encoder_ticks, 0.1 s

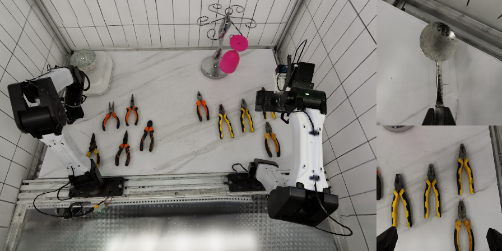R joints -14 54 61 -64 -4 -7, 230 -346 226, 55 -5 -83, -9 -100 0, 93. L joints 11 108 72 -65 -30 -111, 270 444 68, -26 46 -85, 88 48 -1, 8. Camera -183 -34 845, 47 -2 -88, -4 -100 1
1894,2658,2737,1323,1998,1972,93,2177,3276,2864,1304,1704,785,8

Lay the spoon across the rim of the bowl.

1894,2658,2737,1323,1998,1972,93,2172,3263,2858,1307,1702,802,0
